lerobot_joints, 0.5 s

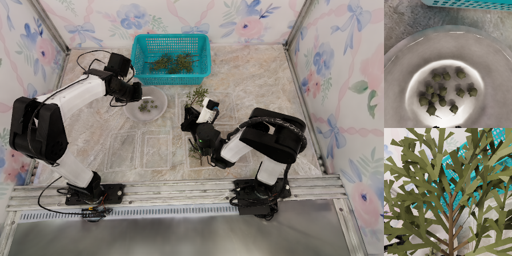R joints 60 97 20 72 40 43, 279 -44 136, 94 33 -8, 21 -75 -63, 7. L joints -19 95 66 -35 5 -20, 365 161 100, 38 -24 -90, -5 -97 23, 13. Camera -169 -39 838, 46 -2 -89, -4 -100 0
{"right_j1.pos": 59.9, "right_j2.pos": 97.0, "right_j3.pos": 20.0, "right_j4.pos": 71.6, "right_j5.pos": 40.2, "right_j6.pos": 43.0, "right_grip.pos": 7, "left_j1.pos": -19.1, "left_j2.pos": 94.6, "left_j3.pos": 66.4, "left_j4.pos": -35.5, "left_j5.pos": 4.6, "left_j6.pos": -20.4, "left_grip.pos": 14}

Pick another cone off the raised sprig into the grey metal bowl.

{"right_j1.pos": 59.9, "right_j2.pos": 97.0, "right_j3.pos": 20.0, "right_j4.pos": 71.6, "right_j5.pos": 40.2, "right_j6.pos": 43.0, "right_grip.pos": 0, "left_j1.pos": -19.8, "left_j2.pos": 98.9, "left_j3.pos": 62.8, "left_j4.pos": -25.5, "left_j5.pos": 2.2, "left_j6.pos": -15.4, "left_grip.pos": 0}
